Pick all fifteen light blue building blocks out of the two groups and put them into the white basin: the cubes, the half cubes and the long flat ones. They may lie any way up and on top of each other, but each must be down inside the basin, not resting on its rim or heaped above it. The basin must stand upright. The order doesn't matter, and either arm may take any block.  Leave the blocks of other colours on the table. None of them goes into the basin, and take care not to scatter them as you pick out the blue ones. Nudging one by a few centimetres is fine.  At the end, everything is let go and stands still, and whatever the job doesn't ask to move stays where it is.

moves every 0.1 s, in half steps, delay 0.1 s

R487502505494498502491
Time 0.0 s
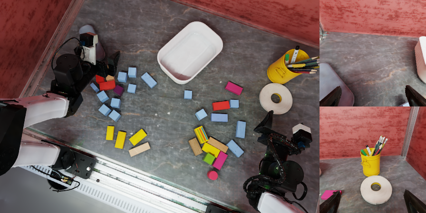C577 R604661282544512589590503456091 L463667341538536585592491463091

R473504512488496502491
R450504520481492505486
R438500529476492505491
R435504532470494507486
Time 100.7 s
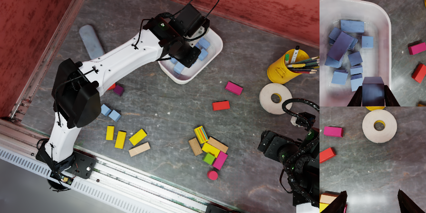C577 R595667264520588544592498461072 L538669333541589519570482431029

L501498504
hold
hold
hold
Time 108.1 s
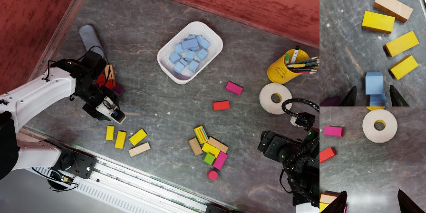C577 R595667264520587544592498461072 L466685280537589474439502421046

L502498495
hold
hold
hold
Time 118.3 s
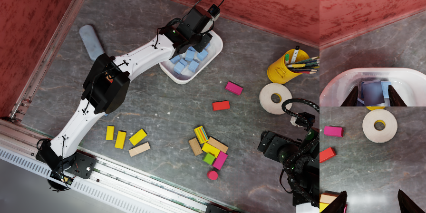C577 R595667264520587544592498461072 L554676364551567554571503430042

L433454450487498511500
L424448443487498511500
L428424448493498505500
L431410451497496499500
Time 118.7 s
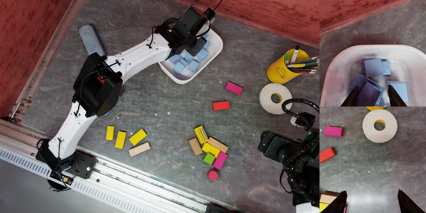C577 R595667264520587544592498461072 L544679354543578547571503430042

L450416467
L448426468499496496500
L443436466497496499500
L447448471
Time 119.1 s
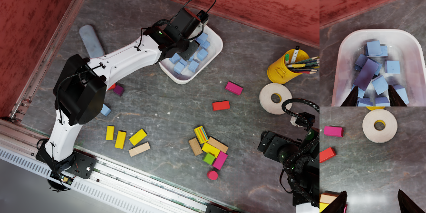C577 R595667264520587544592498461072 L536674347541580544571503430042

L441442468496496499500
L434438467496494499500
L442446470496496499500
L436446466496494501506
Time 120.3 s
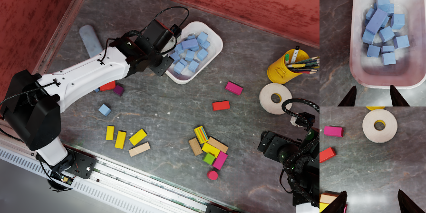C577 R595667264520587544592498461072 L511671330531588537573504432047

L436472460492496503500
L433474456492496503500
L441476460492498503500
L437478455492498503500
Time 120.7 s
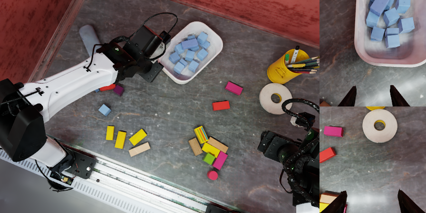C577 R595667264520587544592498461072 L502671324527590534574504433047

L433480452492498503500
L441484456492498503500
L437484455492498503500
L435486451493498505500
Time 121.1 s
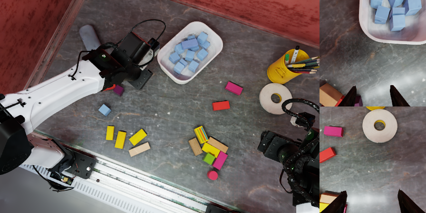C577 R595667264520587544592498461072 L495671318524592532575503434047

L442488457493498505500
L438488452491498505500
L433490450491498505500
L441492456491500505500
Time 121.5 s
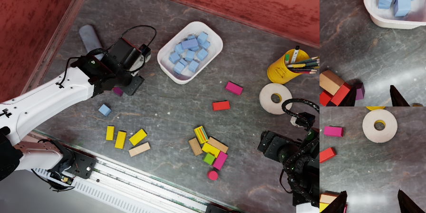C577 R595667264520587544592498461072 L486672312520594529576503435047

L437494451491500505500
L436496447491500505500
L442498451491500505500
L439502450491500505500
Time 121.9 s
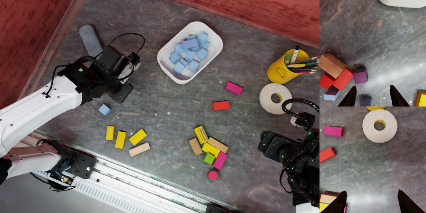C577 R595667264520587544592498461072 L477674305517595525576504436047

L436508449491500503500
L445508454491500503500
L447510453491500503500
L454510457492500503500
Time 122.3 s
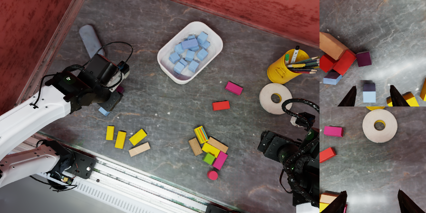C577 R595667264520587544592498461072 L470677300514596522577504436047

L451516454492500503500
L458516462494500502500
L468514471
L477514477496500499500
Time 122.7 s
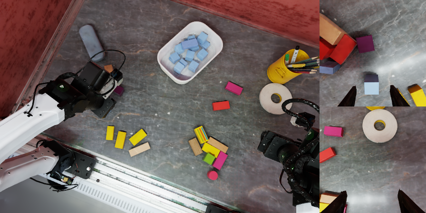C577 R595667264520587544592498461072 L463682294511598519577504436047

L483508483
L487504488
L490502489
L490502489499500498500
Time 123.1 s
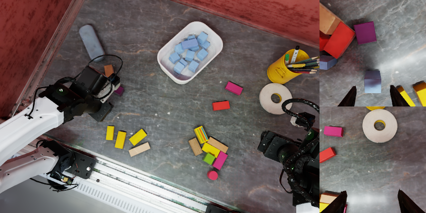C577 R595667264520587544592498461072 L461685293510598518577504437047

L490502489
L490502489
L490498491
L493494494
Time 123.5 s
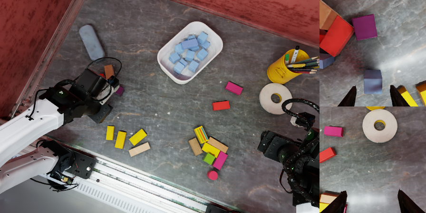C577 R595667264520587544592498461072 L460687291509598517577504436047

L497488497
L496488495
L494490496
L494490496
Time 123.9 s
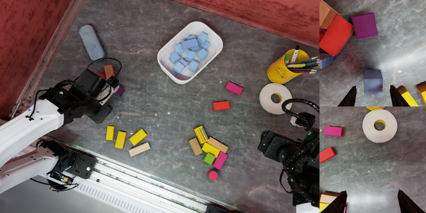C577 R595667264520587544592498461072 L460687292510598518577504436047

L495492493
L497498491
L497500491
L497502492
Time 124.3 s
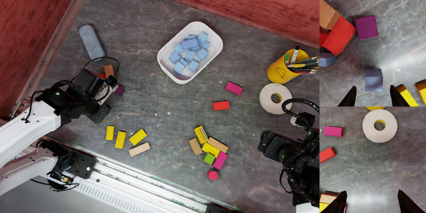C577 R595667264520587544592498461072 L460685291511598518577503437047

hold
hold
hold
hold
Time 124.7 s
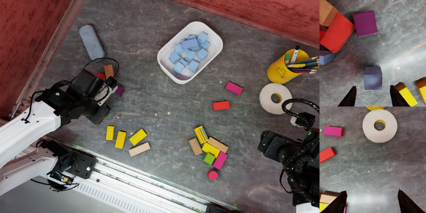C577 R595667264520587544592498461072 L459686291511598517577503436047

hold
L501522504
L502544506
L502546506
L506536511
L511514517507500495500
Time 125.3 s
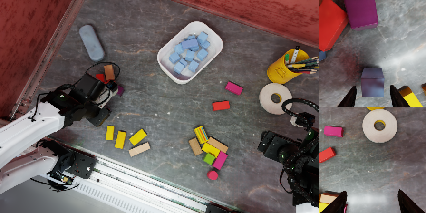C577 R595667264520587544592498461072 L458692289509598515577503436047

L511504517507500495500
L507502512
L505502509
L502502506
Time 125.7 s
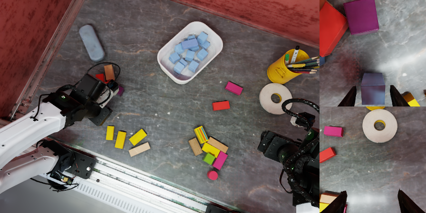C577 R595667264520587544592498461072 L459692291511598518577503436047

L502502506
L501504504500500500472
L501504502498500501472
L501502502500500500485
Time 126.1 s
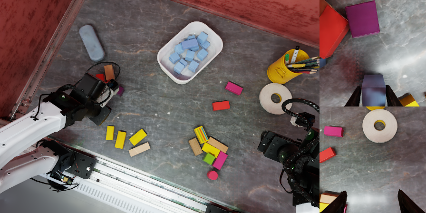C577 R595667264520587544592498461072 L460692291512598518577503436030

L500502500498500501491
L500502500498500501491
L500502500498500501491
L503480501
L503460503
L524444513
L545434524499502498490
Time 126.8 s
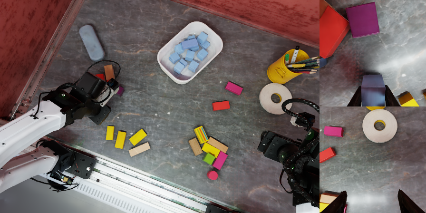C577 R595667264520587544592498461072 L460689292511598517577502437030

L562440530499502496490
L567454526495500498490
L569462526492500496490
L574464526494500496490
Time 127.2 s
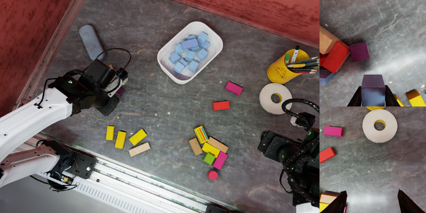C577 R595667264520587544592498461072 L471682298513598516575501434030

L575462530495500493490
L576462527495500493490
L577462529493498494490
L578462527493500494490
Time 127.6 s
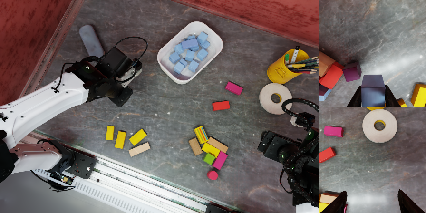C577 R595667264520587544592498461072 L482678304516598514574497433030

L578464527493500494490
L577466523493500494490
L577468523492500496490
L577470523492502496490
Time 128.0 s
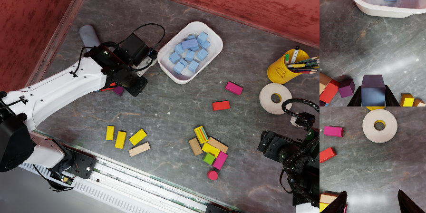C577 R595667264520587544592498461072 L495674311519597512573494432030

L577472523492502496490
L574474522492502495490
L576476521492502495490
L578478520492502496490
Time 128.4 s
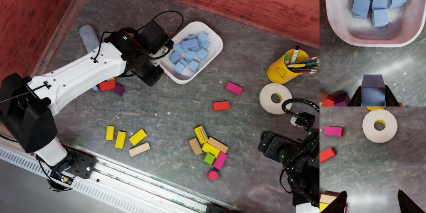C577 R595667264520587544592498461072 L508671317522597510572490431030

L577484519490502497490
L576488517490502497490
L549492506491500499490
L543496501491500499490
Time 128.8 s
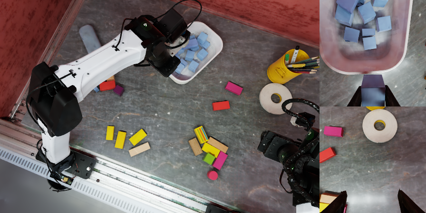C577 R595667264520587544592498461072 L520670323525597507571487430030

L540496500491500499490
L549496506493502498490
L538498499
L530498493494502500490
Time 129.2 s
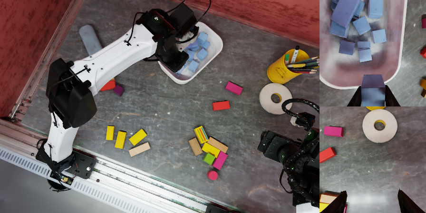C577 R595667264520587544592498461072 L526670326526596505570485430030

L524496491
L528494496
L526496495
L525496493496500499490
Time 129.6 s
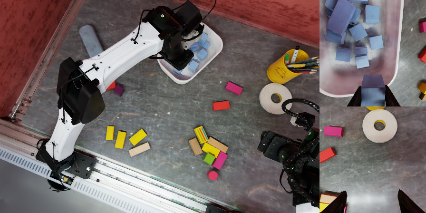C577 R595667264520587544592498461072 L529670328526596505570485430030

L523498492
L523496494
L521496492496500499490
L516496490
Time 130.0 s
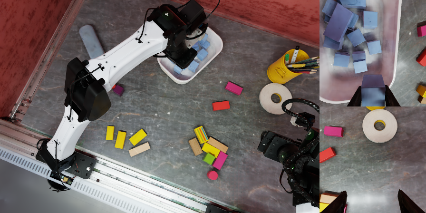C577 R595667264520587544592498461072 L531671329526596504569484430030

L510498486
L507496485
L510496486
L510496488
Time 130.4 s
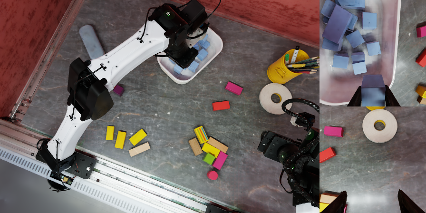C577 R595667264520587544592498461072 L532671329526596503569484430030

L510494488
L509496488
L504498492
hold
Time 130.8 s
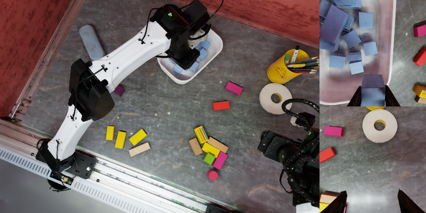C577 R595667264520587544592498461072 L533670327526596502569483430030

hold
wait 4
L508528505
L516554509
L521580510
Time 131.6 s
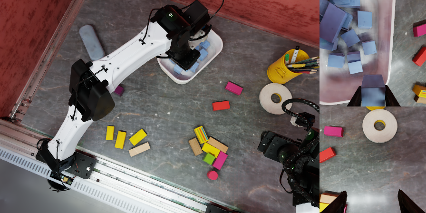C577 R595667264520587544592498461072 L534672327527596503569483430030

L517598506
L514580503
L514550503
L515520505504500494490
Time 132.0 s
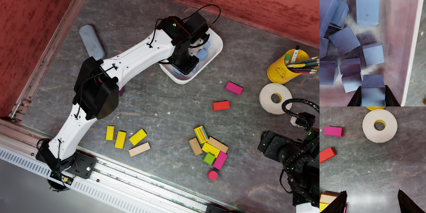C577 R595667264520587544592498461072 L535684328524597500570483431030

L510506503504500494490
L506506500
L503502497
L503498497
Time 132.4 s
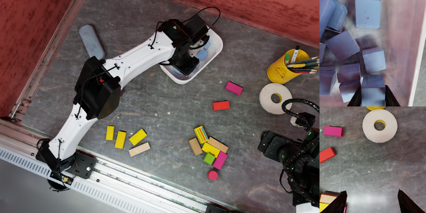C577 R595667264520587544592498461072 L536686328526597502570482431030

L503498497
L501496497500502500514
L499496498501502502514
L497498499501500502510
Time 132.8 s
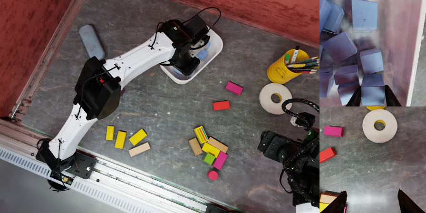C577 R595667264520587544592498461072 L537686328528596501569481430042

L494500502
L492500503
L494500502
L500460506
L506420511
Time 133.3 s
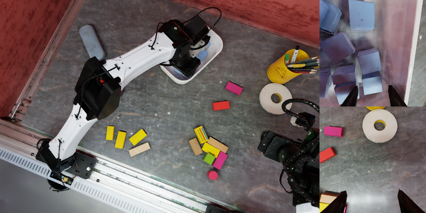C577 R595667264520587544592498461072 L536685328527596501569481430042

L502400510
L484412497499500503500
L440462475493502511500
L419488470493502511500
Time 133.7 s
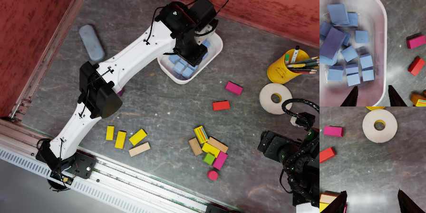C577 R595667264520587544592498461072 L538669330530595505569482430042

L407486474502502506500
L421454499516500490500
L433444516525502482500
L439454518525502482500
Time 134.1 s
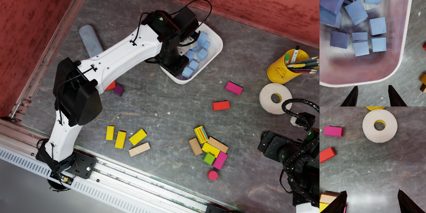C577 R595667264520587544592498461072 L520671322521598501570485431042

L439472514522504485500
L436484511521504488500
L433484508521504488500
L433482508521504488500
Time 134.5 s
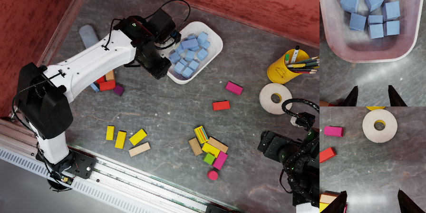C577 R595667264520587544592498461072 L507671320523597506570488430042

L433478510522504485505
L433480510521504488505
L431484508521504488500
L431486508520504491500
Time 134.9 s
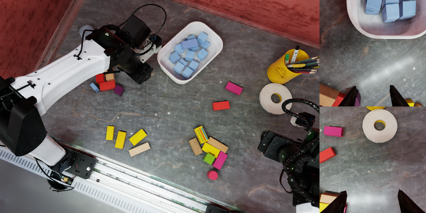C577 R595667264520587544592498461072 L493671318525596512570491429047

L430488507520506491500
L431488504520506491500
L430490502518508491500
L432490501518508491500
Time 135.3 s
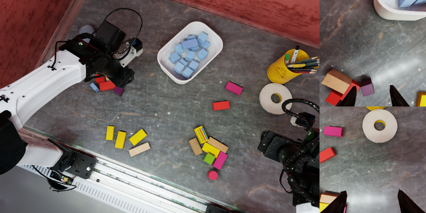C577 R595667264520587544592498461072 L478672316525595518571495430047

L434492501517508489500
L433496497517508489500
L434500494517510489500
L436504494517510489500
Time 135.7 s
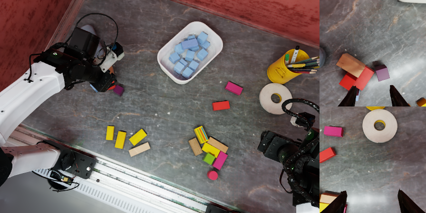C577 R595667264520587544592498461072 L464674314525594523571498430047

L462500501516512490500
L467506502514512491500
L471508502514512491500
L463512499514510491500
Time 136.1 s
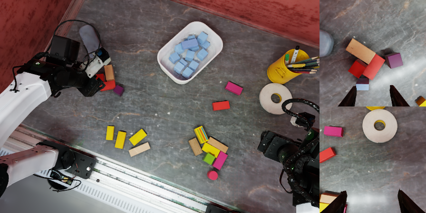C577 R595667264520587544592498461072 L455678312526593526571499429047

L479502501514508491500
L492502507514510491500
L500506511513510489500
L497510510511508490500
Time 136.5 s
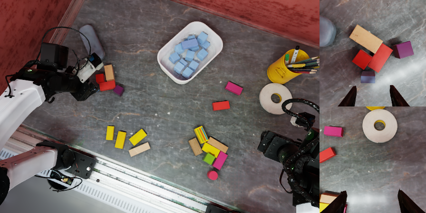C577 R595667264520587544592498461072 L450681311527592527570501428047

L499508509509506490500
L502504510510506492500
L502504512510506492500
L501506508507504491500
